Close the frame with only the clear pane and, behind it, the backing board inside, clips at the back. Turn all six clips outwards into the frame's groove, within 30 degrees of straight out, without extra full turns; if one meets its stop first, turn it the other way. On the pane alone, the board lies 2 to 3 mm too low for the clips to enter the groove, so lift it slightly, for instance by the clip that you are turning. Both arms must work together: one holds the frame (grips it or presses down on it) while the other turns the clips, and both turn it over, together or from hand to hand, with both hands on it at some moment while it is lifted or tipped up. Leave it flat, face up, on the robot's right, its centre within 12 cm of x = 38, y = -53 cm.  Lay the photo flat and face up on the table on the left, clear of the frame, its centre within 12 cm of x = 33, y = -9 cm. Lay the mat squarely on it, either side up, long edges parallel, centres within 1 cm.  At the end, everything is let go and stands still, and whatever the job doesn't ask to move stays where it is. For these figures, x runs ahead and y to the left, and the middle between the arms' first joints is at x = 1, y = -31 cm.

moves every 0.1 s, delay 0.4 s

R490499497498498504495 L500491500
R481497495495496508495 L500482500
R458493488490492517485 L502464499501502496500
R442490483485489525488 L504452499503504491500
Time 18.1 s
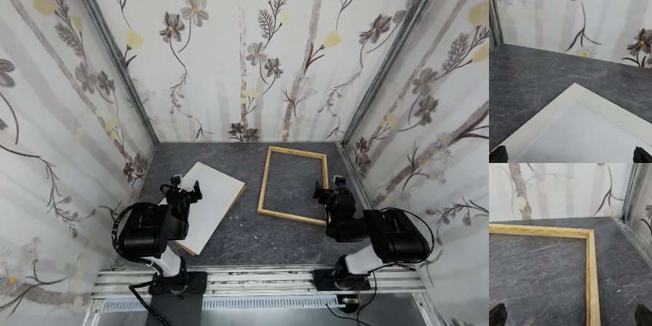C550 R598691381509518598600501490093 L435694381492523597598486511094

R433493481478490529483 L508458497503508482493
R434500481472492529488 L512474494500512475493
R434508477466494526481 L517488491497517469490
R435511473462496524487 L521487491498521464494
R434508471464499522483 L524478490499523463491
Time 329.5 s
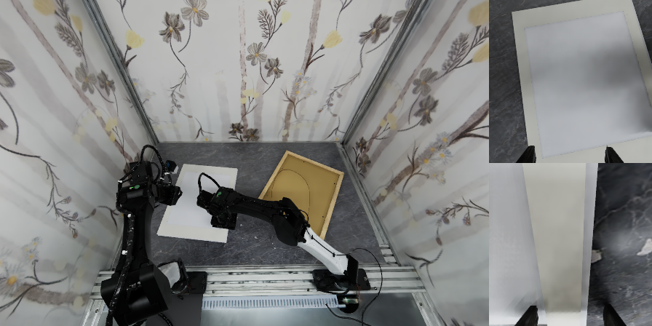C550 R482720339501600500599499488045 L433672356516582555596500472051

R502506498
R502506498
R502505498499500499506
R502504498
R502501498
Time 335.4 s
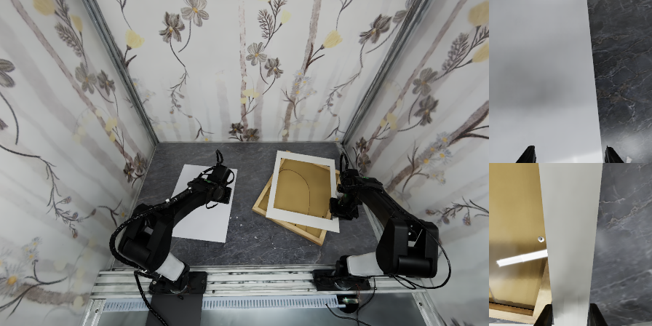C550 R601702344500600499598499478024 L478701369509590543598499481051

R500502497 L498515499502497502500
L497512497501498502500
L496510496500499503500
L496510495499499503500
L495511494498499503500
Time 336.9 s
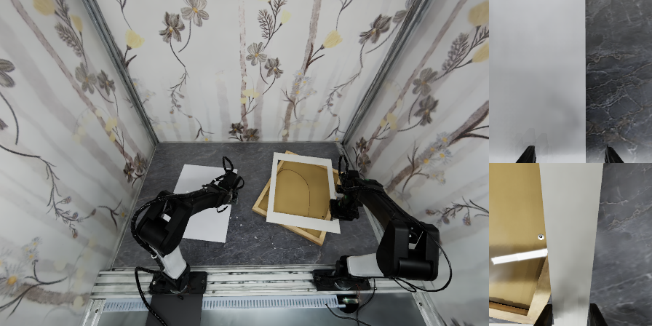C550 R601703343500600500598500483024 L483710374505587550599500490051

L503516500
L504513502
L504510503
L504506504
L503505503
L502507503
L502508502
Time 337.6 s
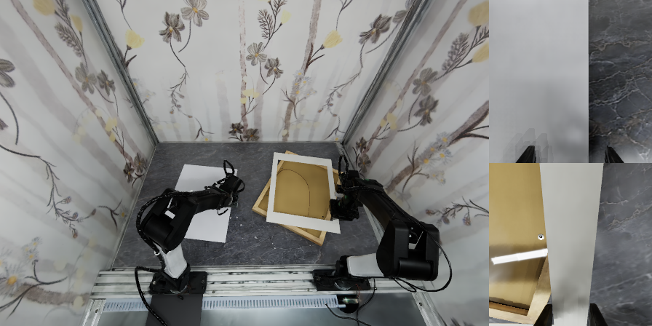C550 R601703343500600500598500483024 L483716373504588548599501490051

L502506502
L502504502
L502505501
L501505500
L501505499
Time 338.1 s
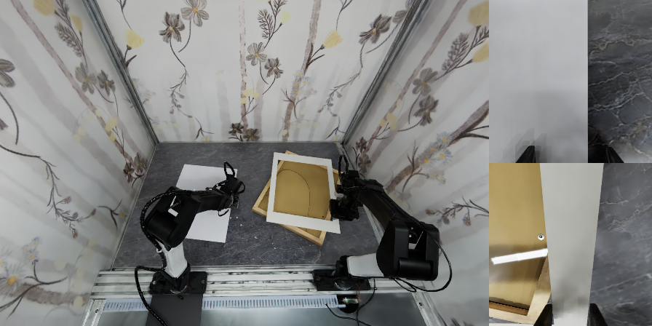C550 R601703343500600500598500483024 L484719374505587549600500490051

L501505499
L501505498
L501505498
L500505498
L500505497
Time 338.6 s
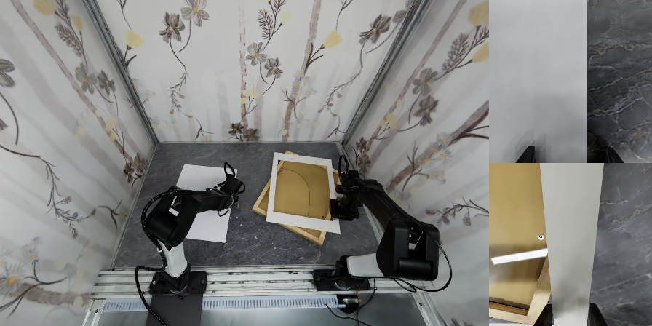C550 R601703343500600500598500483024 L484719375505586550600500490051

L500504497
L500504497
L500504497
L500504497
L500504497
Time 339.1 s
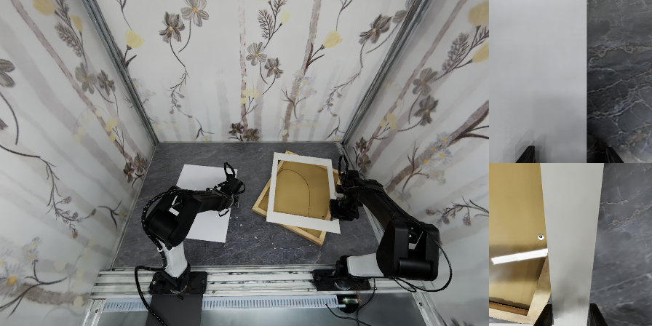C550 R601703343500600500598500483024 L484719375505586551600500490051

L500504497
L500503497498501500460
L500501497498501500460
L502501496498502499468
L497502495498501501488
L496502496498500502493
L496502496497500502493
L495502496497500502493
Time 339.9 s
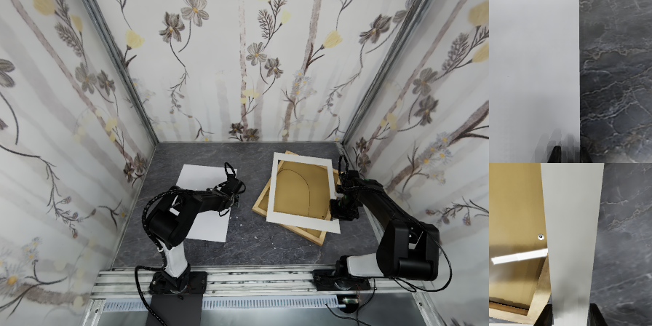C550 R601703343500600500598500483024 L485719376506585551599499490011

L495502496497500502493
L496498496497500502493
L497494495498501502493
L497485495
L497476495
L496468496
L498462500
L502460506503500499493
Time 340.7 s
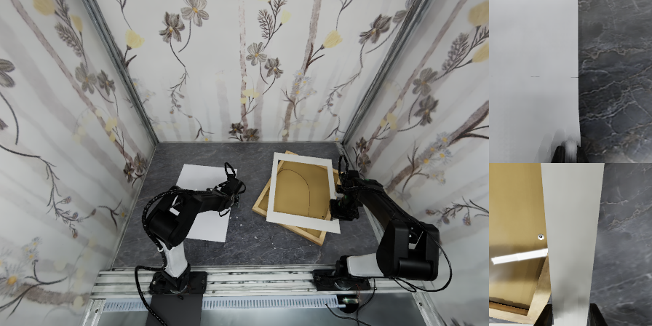C550 R601703343500600500598500483024 L485719375506586551599499490009

L505460510505500497493
L505466511506500497493
L505471511507500497493
L505473512508500497493
L506473514508500496493
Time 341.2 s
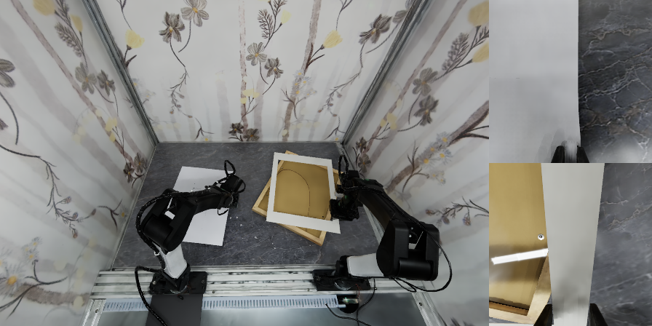C550 R601703343500600500598500483024 L483715371503590544599502489009

L506473514509500496493
L506472515509500496493
L506475514508500496493
L505482511506500497493
L502493506503500499493
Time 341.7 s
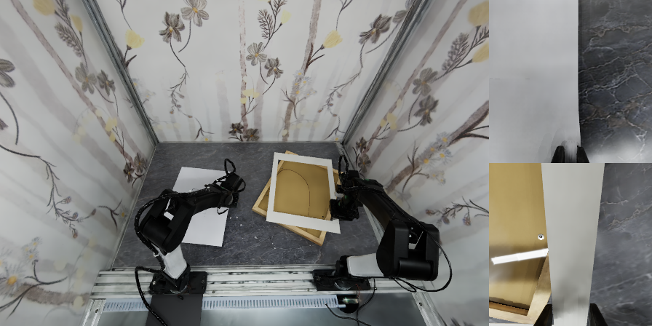C550 R601703343500600500598500483024 L483714370503590543599502489009

L500500503
L499500502
L499500502
L500500502
hold
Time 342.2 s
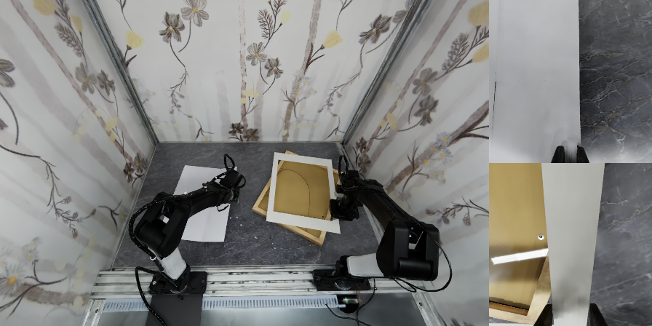C550 R601703343500600500598500483024 L485707373506587548599499489009

hold
hold
hold
hold
hold
L500495497
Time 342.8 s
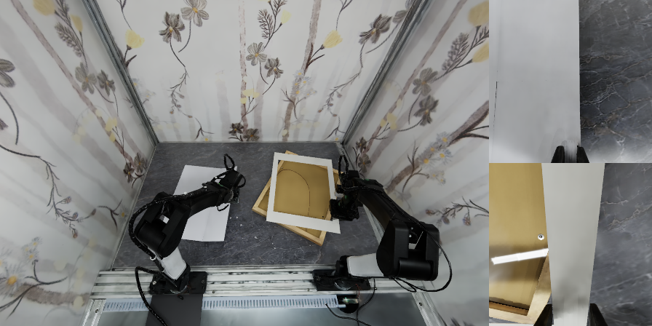C550 R601703343500600500598500483024 L485707374506587549599499489009

L501489495500501500493
L504471487500504500493
L507453480500506500493
L510440474500508500493
L511439470498509501493
L507444465496509502493
L504448462494510504493
L503452460493509504493
L504453460493509504493
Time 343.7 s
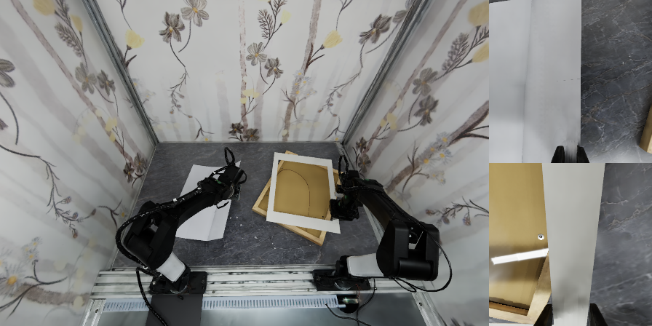C550 R601703343500600500598500483024 L488691372510584553599498484009

L504456459493508503493
L503457459493508504493
L502459459493507503493
L502459461493506503493
L501463462493505504493
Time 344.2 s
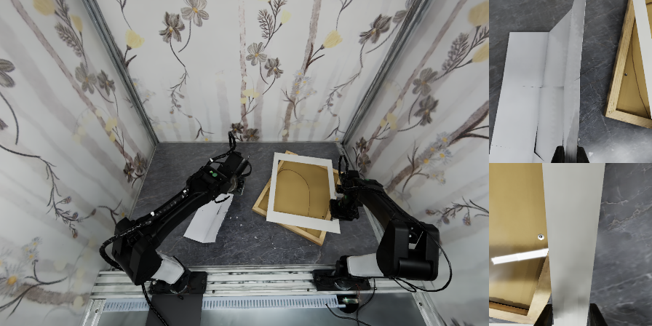C550 R601703343500600500598500483024 L493666363516583553596499474009

L501465463493505504493
L500480470492503505493
L496492477492501506493
L494505485492500507493
L495509489494499506493
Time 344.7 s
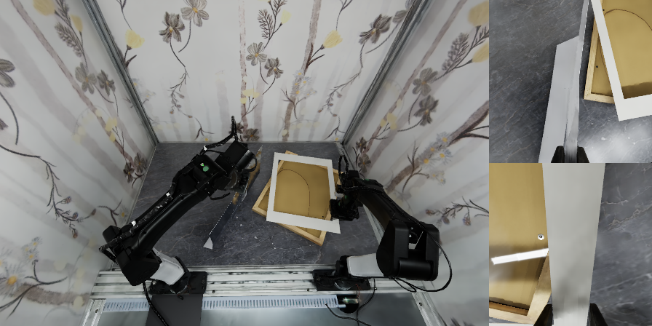C550 R601703343500600500598500483024 L497643352523582552593497464009

L496510492495499505493
L498508494496499503493
L498507495497499503493
L499506496497499502493
L500505497497500502493
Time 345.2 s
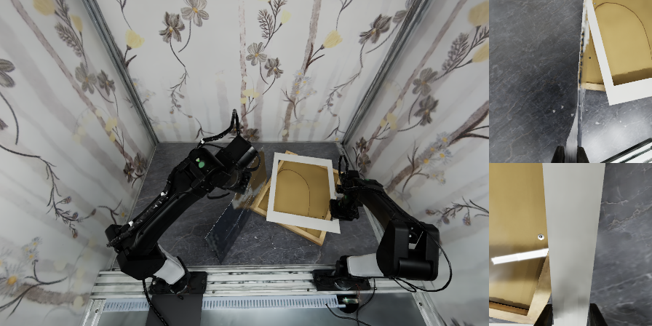C550 R601703343500600500598500483024 L498637346522585548592498461009

L500504498
L500502499
hold
hold
hold
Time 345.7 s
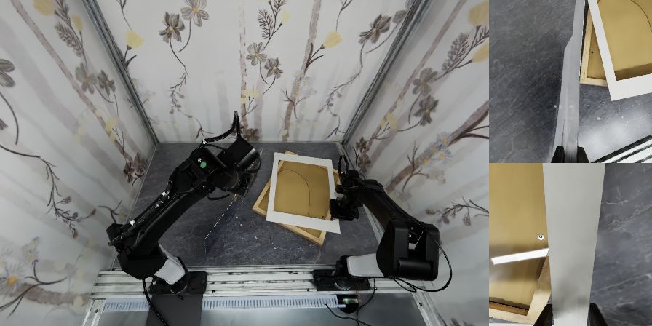C550 R601703343500600500598500483024 L497639345519586546592500462009

hold
hold
hold
hold
hold
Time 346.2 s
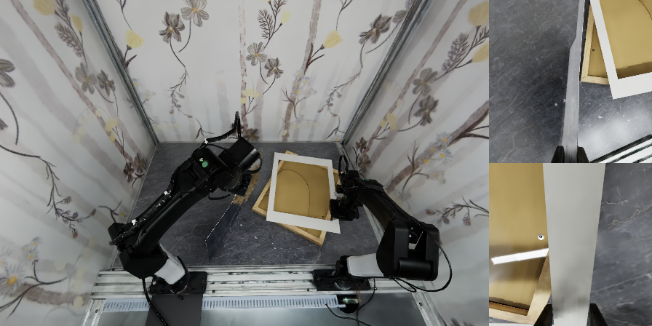C550 R601703343500600500598500483024 L497640345519587546592500462009

hold
hold
hold
hold
hold
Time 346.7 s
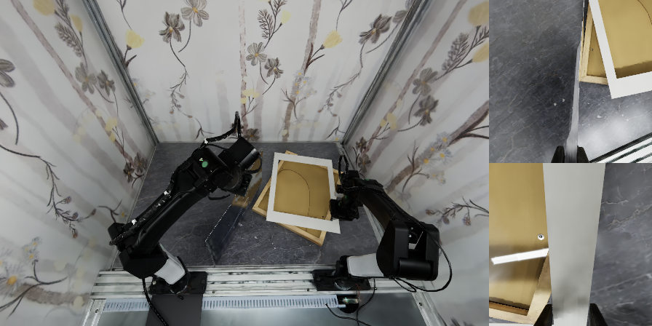C550 R601703343500600500598500483024 L497639345519587545592500462009

hold
hold
hold
hold
hold
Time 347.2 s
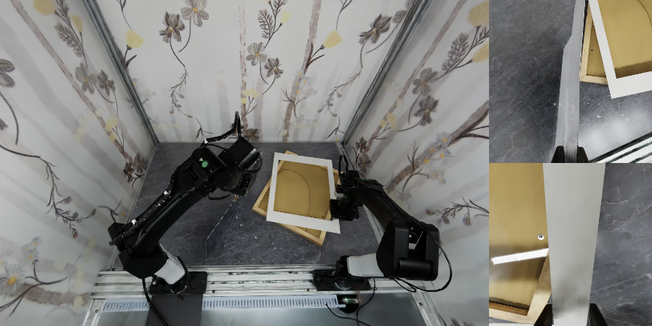C550 R601703343500600500598500483024 L497639345519587545592500462009

hold
hold
hold
hold
hold
